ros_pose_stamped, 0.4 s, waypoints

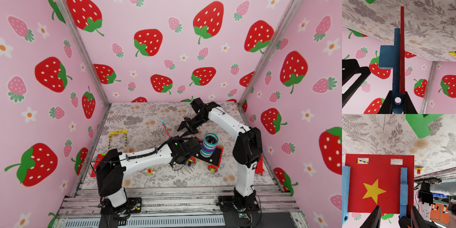R 329 -12 180, -16 69 -70, -89 -41 -21, 40. L 278 44 196, 83 19 -53, -38 88 -28, 14. Camera -132 66 863, 67 -2 -74, -2 -100 1
right_pose: {position: {x: 0.3288, y: -0.0115, z: 0.1796}, orientation: {x: -0.799, y: 0.462, z: 0.261, w: 0.283}}
right_gripper: {position: 0.0404}
left_pose: {position: {x: 0.2779, y: 0.0441, z: 0.1963}, orientation: {x: -0.240, y: 0.842, z: -0.027, w: 0.483}}
left_gripper: {position: 0.0139}

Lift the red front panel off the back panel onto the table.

right_pose: {position: {x: 0.3185, y: -0.0126, z: 0.1806}, orientation: {x: -0.801, y: 0.457, z: 0.277, w: 0.270}}
right_gripper: {position: 0.0408}
left_pose: {position: {x: 0.2782, y: 0.0447, z: 0.1966}, orientation: {x: -0.240, y: 0.842, z: -0.027, w: 0.483}}
left_gripper: {position: 0.0000}
